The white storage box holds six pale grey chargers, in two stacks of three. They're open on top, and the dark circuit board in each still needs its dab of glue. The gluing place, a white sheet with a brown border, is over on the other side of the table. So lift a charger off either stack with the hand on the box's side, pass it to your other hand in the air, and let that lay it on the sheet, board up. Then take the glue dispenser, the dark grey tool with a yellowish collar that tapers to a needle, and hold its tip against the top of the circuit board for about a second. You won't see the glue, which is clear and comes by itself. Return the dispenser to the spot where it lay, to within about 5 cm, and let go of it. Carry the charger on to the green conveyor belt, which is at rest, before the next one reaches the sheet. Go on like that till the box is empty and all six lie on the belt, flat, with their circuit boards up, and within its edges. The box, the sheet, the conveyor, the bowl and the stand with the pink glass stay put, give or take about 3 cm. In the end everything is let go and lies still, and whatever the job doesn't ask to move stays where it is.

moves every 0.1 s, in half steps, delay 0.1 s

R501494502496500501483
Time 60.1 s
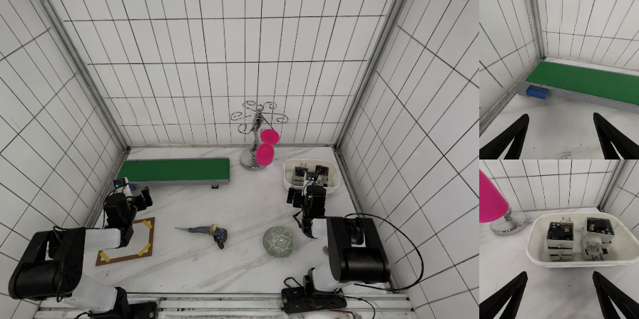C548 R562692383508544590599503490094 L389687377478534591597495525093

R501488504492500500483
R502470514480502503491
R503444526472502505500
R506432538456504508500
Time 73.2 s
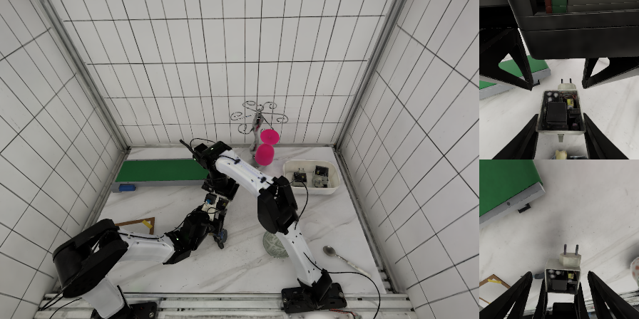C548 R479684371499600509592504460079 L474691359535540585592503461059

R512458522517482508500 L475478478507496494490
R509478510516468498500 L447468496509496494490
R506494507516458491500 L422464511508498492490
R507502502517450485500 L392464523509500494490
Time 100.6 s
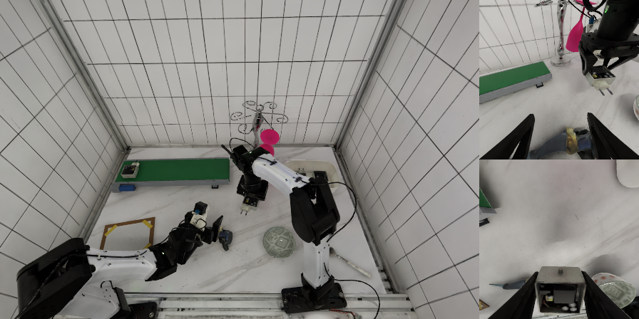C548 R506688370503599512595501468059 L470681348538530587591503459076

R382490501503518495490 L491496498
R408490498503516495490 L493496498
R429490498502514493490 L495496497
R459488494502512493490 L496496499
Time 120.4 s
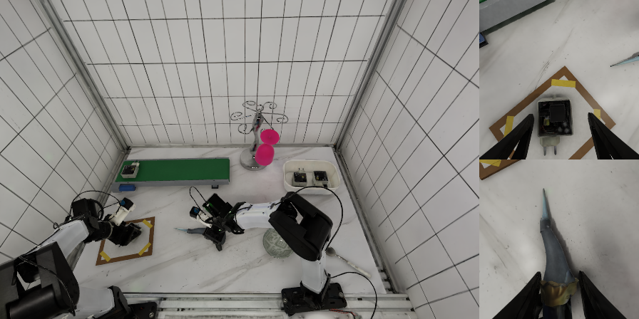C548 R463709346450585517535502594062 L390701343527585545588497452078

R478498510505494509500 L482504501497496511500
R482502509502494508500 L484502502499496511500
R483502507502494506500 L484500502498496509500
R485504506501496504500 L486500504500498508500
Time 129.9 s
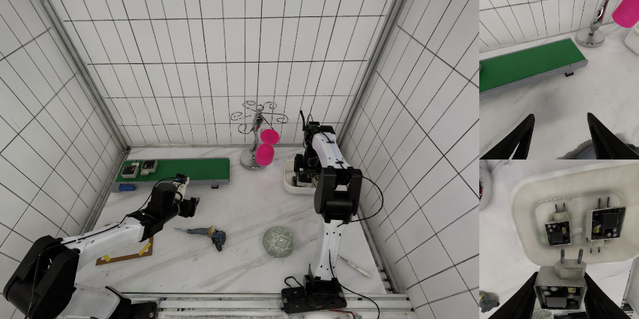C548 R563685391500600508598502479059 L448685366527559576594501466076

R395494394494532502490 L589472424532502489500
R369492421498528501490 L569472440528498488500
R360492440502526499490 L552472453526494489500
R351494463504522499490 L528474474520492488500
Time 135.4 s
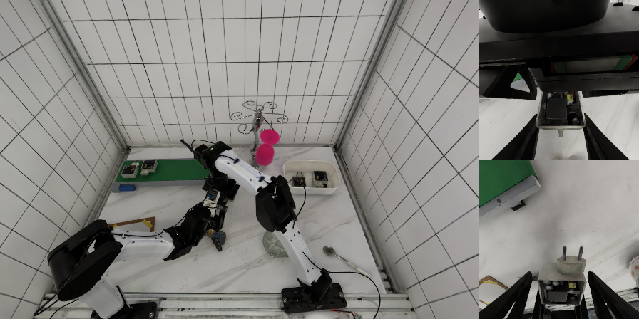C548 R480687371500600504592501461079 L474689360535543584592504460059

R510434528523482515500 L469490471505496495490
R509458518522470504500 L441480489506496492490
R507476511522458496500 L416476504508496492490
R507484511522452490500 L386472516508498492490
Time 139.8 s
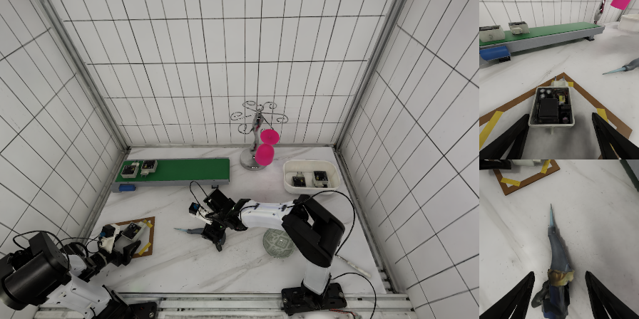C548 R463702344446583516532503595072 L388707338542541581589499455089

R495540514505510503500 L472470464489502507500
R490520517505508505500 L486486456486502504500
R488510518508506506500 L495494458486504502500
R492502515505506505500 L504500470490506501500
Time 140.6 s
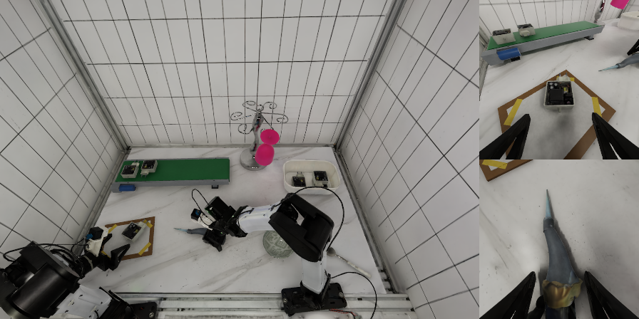C548 R463710344446582517534503594068 L383701332541545580589499455089

R500498508502504501495 L491500498496500507500
R502500506502504499466 L490500501498500507500
R502500506502504499468 L492500500
R501500502500502500481 L496502499
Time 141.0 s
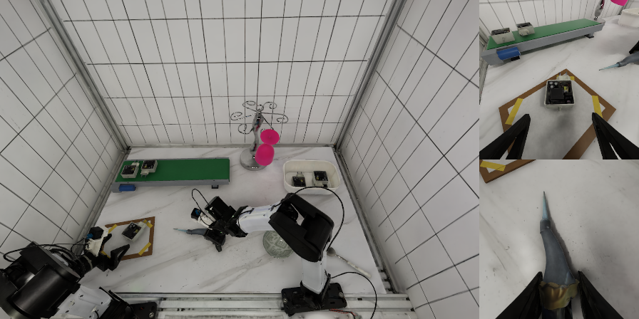C548 R463710345446582519535502594049 L382701331540546579589500454089

R500500500500502500481
R500486500500500500481
R500472500
R494430500
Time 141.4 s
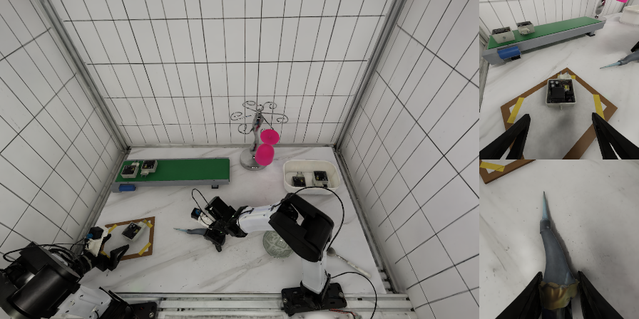C548 R463710345446582519536502593050 L382702331540547579589501455089

R489390499
R450360493499500496490
R411342491499500498490
R372362485499500496490
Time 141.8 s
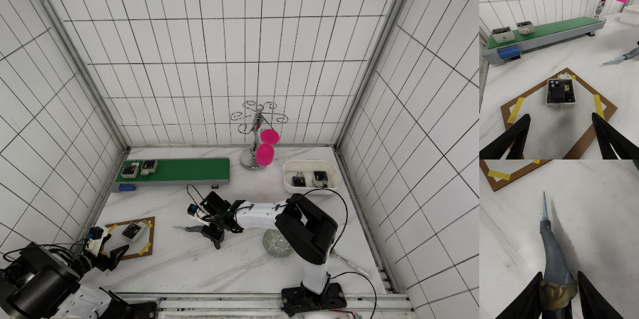C548 R460700345450584518536502593050 L382702331540547579589501455089

R363406477495500491490
R385468473490504480490
R406498474487506476490
R429502482490506480490
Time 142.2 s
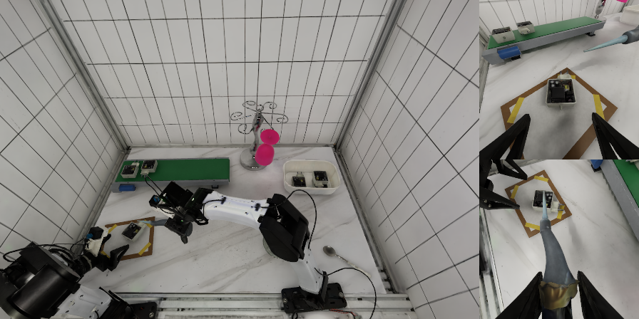C548 R433686341449585516533502594050 L382702331540547579589501455089

R439490489494506487490
R462480496498504492490
R476476496499504496490
R493474498
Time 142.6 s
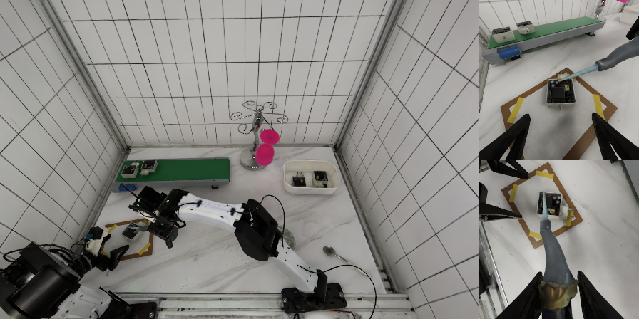C548 R422689339457589514535502594050 L382702331540547579589501455089

R498472501
R497472503
R494470502
R490470503503500505490
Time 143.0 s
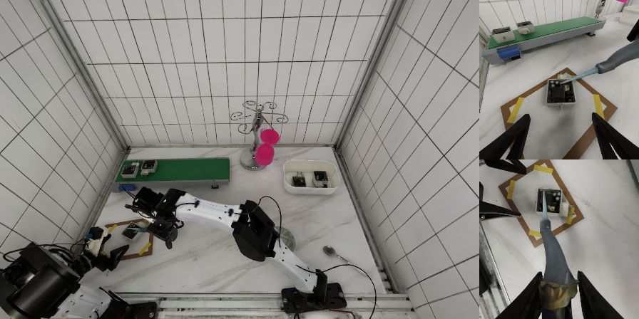C548 R423690339460591514536502593050 L382702331540547579589501455089

R490470503503500505490
R490472503503500505490
R494482502
R500494500
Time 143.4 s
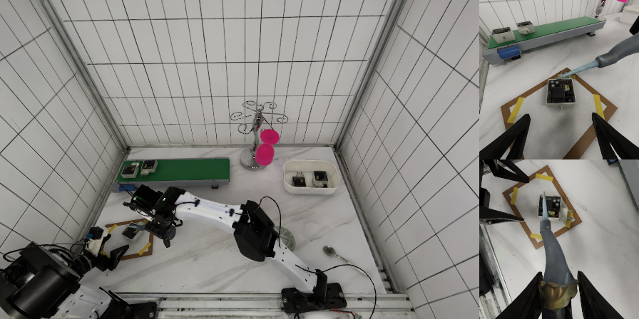C548 R422686340458589515536502593050 L382702331540547579589501455089

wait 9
R500506500499500498490
R500516500
R498526501498500494490
R498538501498500492490
R498546501495500491490
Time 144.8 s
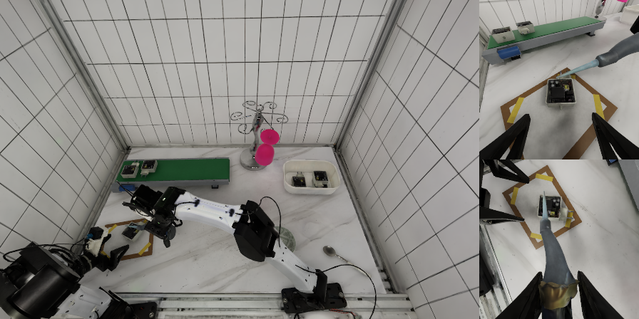C548 R422687340458590515536501593050 L382702331540547579589501455089

R500546500495500491490
R500536500496500493490
R498528501498500494490
R498520501
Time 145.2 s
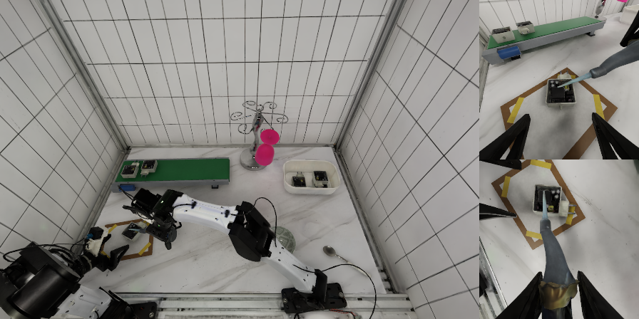C548 R422693340462591514537501593050 L382702331540547579589501455089

R498518501
R499520498
R501522498
R501524498
R502526499
R504526499
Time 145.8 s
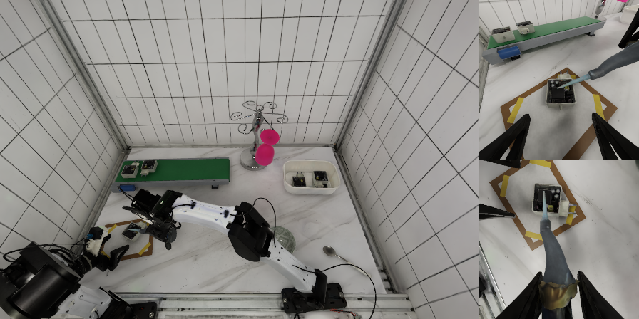C548 R421693340462592514537501593050 L382702331540547579589501455089

R504524499
R502522499
R502518499
R502516499
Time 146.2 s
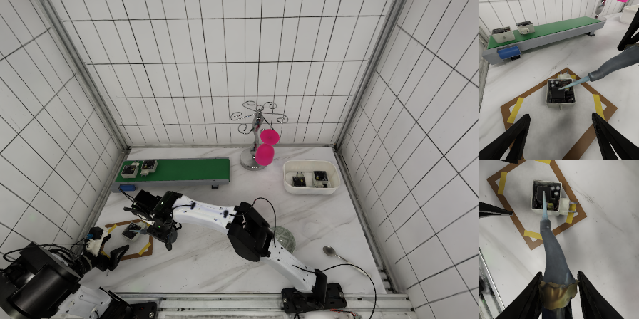C548 R422695340463592514537501593050 L382702331540547579589501455089

R502516499
R502514499
R500510500
R500506500
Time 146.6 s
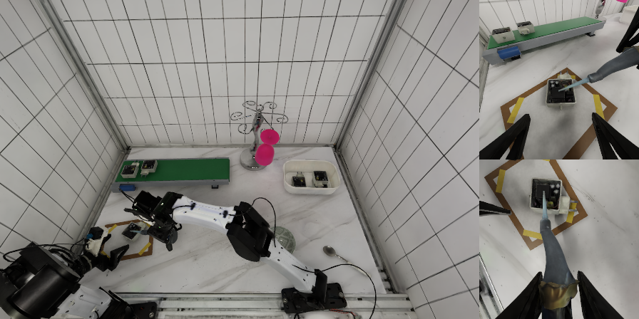C548 R422696339463592514537501593050 L382702331540547579589501455089

R500506500
R502506499
R502506499
R502506499
R502504499
R502504499
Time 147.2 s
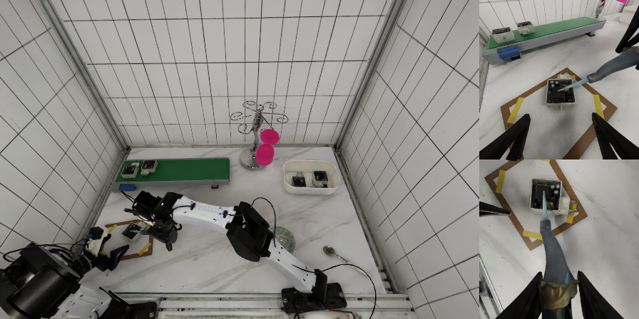C548 R422696340463592514537501593050 L382702331540547579589501455089

R502504499
R502504499
R502504499
R502504499
R502506499
R502508499
R504510499
R504510499
R504510499
R506506498
R508506498
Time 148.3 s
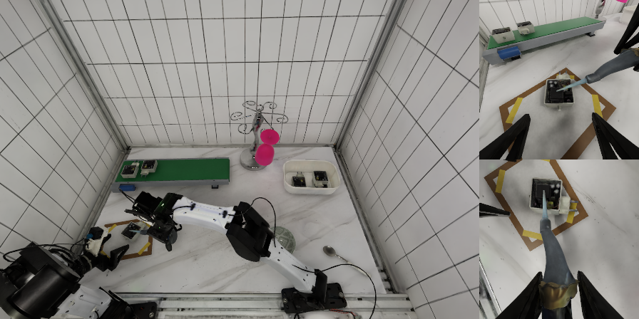C548 R421696340462591514537501593050 L382702331540547579589501455089

R508506498
R508506498
R508504498
R508504498
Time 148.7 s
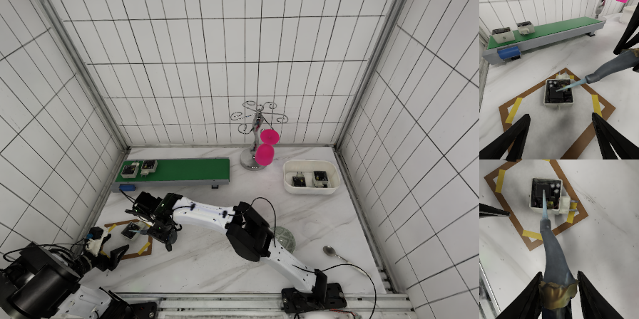C548 R421697340462591514536501593050 L382702331540547579589501455089

R508504498
R508504498
R508504498
R508504498
R508502498
R508502498
R508502498
R506500498
R506500498
R506498498
R504498499
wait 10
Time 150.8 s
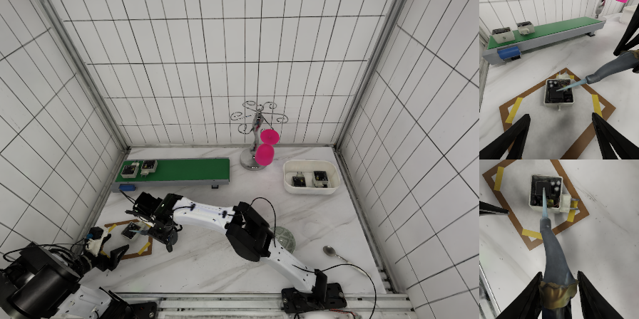C548 R421697339462592514536501593050 L382702331540547579589501455090

hold
R499496502
R497496503
R495486503501500504490
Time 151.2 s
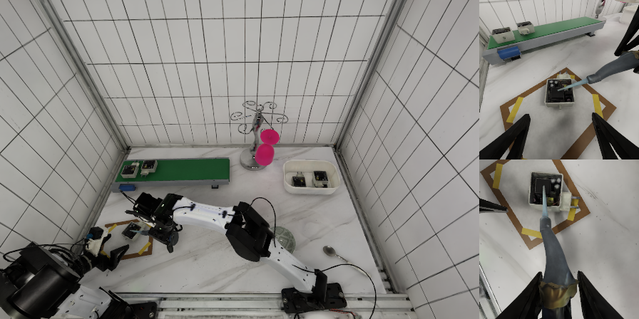C548 R422698339463592513536501593050 L382702331540547579589501455090

R495476503502500508490
R497448505507500519490
R500422506510500528490
R542428518510498530490
R566434536512496536490
R584448552515494541490 L502498508493500504488
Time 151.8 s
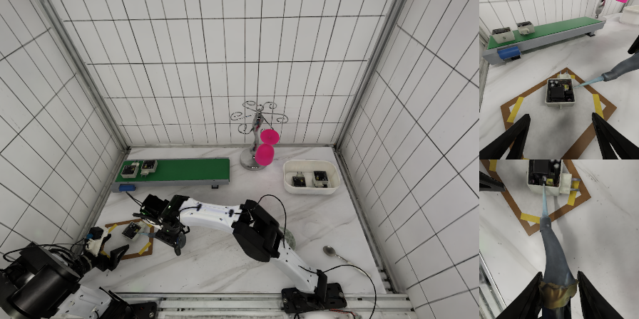C548 R429697337466593512537501593050 L382702331540547579589501455090

R587452570516494545490 L506498513485500506488
R571462570517490547490 L511496524473500514493
R558470563517486547490 L513500532460498521500
R517490547518484545490 L506500538451494526500
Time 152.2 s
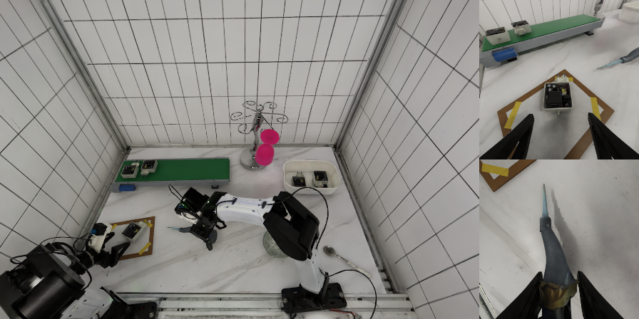C548 R460701343466593513540502592050 L385700334541552575588501452078

R485504537518484543490 L496500538448488529500
R453504531519484540490 L489502536445484527500
R436500525519484538490 L490506532445482527500
R438498525516488535490 L488512524451482526500
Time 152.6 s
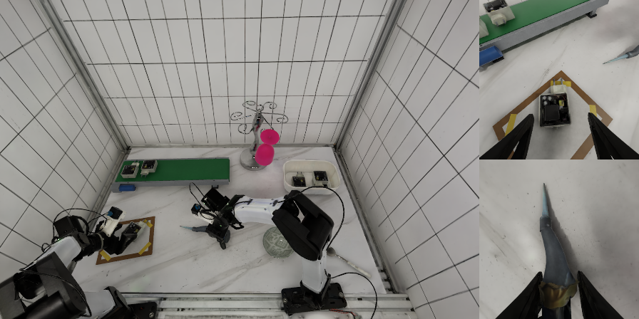C548 R468707346460591513538503593050 L389698341536571561586501449078

R444500523513490532490 L486520516456482522500
R449498520512492528490 L483530505465484518500
R455498516511492524490 L482532503475486515500
R459494515510494522523 L482522503485490514500
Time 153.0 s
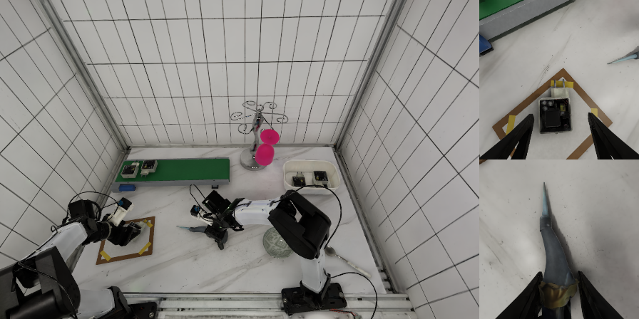C548 R465710347455588515536502593050 L391700343528583548587498452078

R463490516508494521523 L483512507491492513500
R465488516507494519518 L483504507495494512500
R466490513507494517500 L484502509496496509500
R468490511507494517500 L486502508498496509500
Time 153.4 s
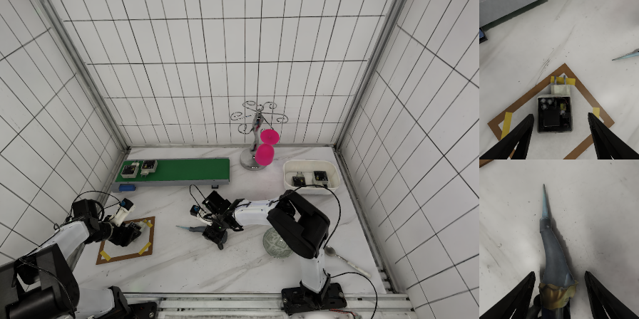C548 R465710347454587516535502594071 L390702343526586545589497454078

R468490511507494517500 L486500510498496509500
R470490512507496517500 L488498509500498508500
R476490511506496513500 L490498509502498506500
R482492509505498511500 L492498508
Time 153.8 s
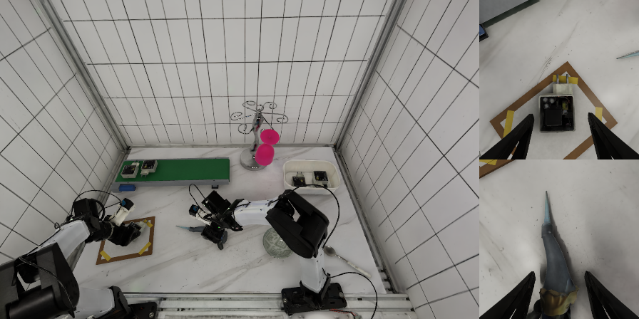C548 R462710348450585515534502594071 L389702343523587544589499455078

R488494507504498507500 L495498505
R493496504 L499498504
hold
hold
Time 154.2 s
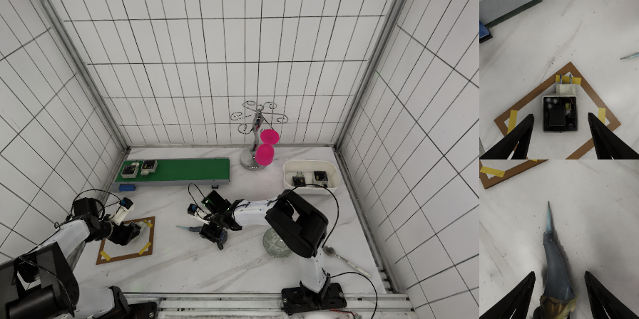C548 R460709348447583516532502595071 L388702344521587544590500456078

hold
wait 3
R502488499 L502510499
R502474499 L501522502
R504432499 L502536499
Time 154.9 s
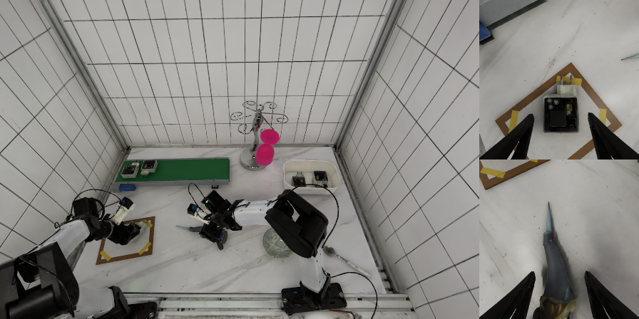C548 R460709348447583516532502595071 L388702344521587545590501456078

R501388502 L505550497
R532358512501510502500 L506548492
R568350521501518502500 L505540495
R622400523495530495507 L501526498
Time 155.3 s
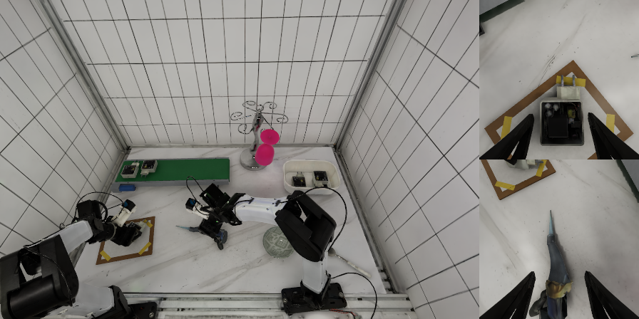C548 R462697349447583517534502594071 L388707345521587545590501455078

R656448524489538489507 L503518495
R669482519484542486500 L504514493498502499494
R673500512481542484500 L506514490496502499494
R667494513482542488500 L507514488495502497492
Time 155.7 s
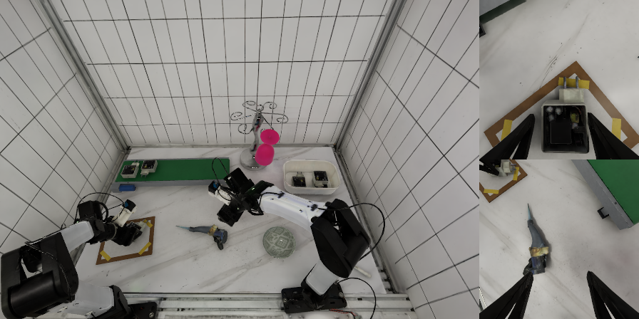C548 R484687356454585524551504586077 L388708346521586546590502455074

R663488514485542490500 L505514488496502499495
R661484513487540491500 L505512488496500499474
R658486509487538491500 L504510491498500499476
R657490505485536492500 L501506496498500501487
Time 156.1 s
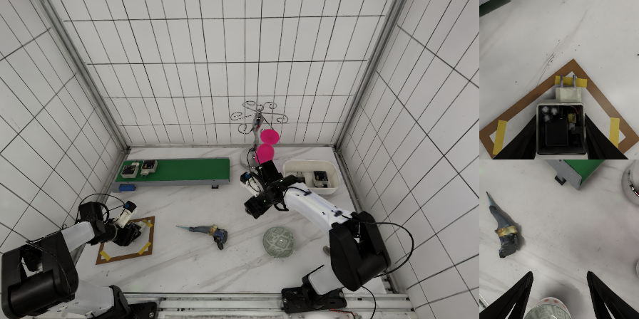C548 R512686362465589530572506569077 L388709345522587545589501455058

R655490506485534492500 L501506496498500501486
R653488507485534492500 L501492496498500499486
R650480510487532491500 L501480496
R646476519490532492500 L502440499
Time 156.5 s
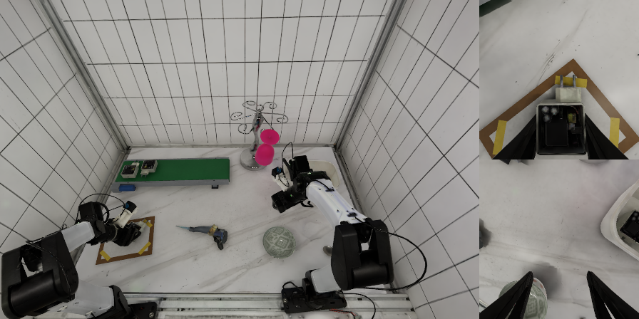C548 R539687365477592530587506549077 L388709345522587545589501455059

R645480523488532493500 L502402506
R642486534485534492500 L509370541502494501490
R639486546485534492500 L516356574507486502490
R626488568487536489500 L532392603504476499490
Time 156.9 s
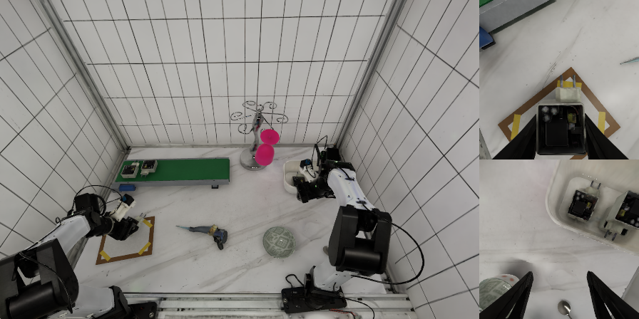C548 R564686372486595529596506528077 L389698348521587544589501455059

R619488582487538489500 L534428619501466496490
R596490603487538489500 L534464634498460494490
R581492615487540491500 L528474644501454496490
R554498616486538493500 L524464657510452497490
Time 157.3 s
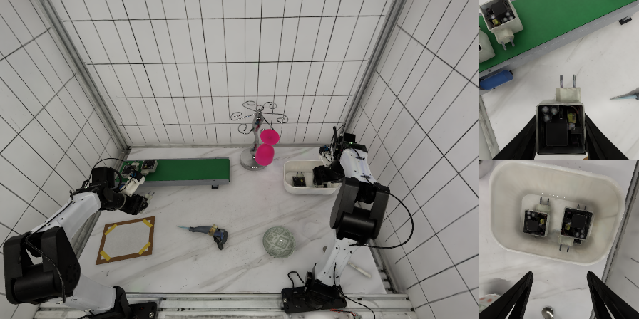C548 R583685390495596527599502510077 L397689367518588545593500463059

R533504609484536494500 L522450668516452500490
R512526569479528497500 L521446672519452501490
R498544532473520501500 L523446670516452500490
R494546491471514501500 L521460654513454501490
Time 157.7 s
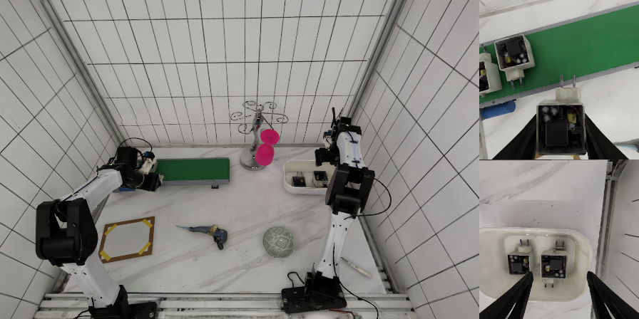C548 R590688412500597526600501497077 L404688391510587549598501480059

R496536478475512500500 L517472634508458500490
R498514476483508498500 L507504587500466500490
R497498482491506498500 L497528551492474502490
R499490490495504497500 L488532518490482503490
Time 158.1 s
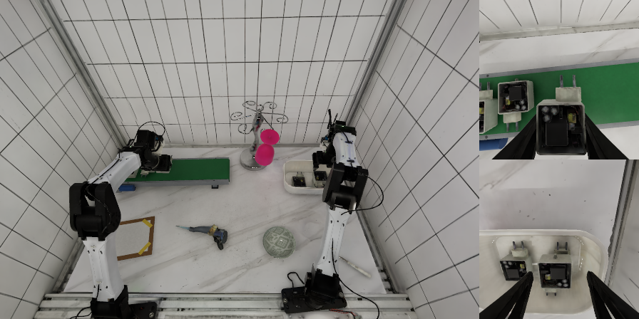C548 R590695411499599516600502493077 L410688412503585552600500494059

R500490492495504497500 L488518509494488502490
R500490492495504497500 L490494509501492502490
R500490492495504497500 L492476515507492502490
R498496492 L492472517507494502490
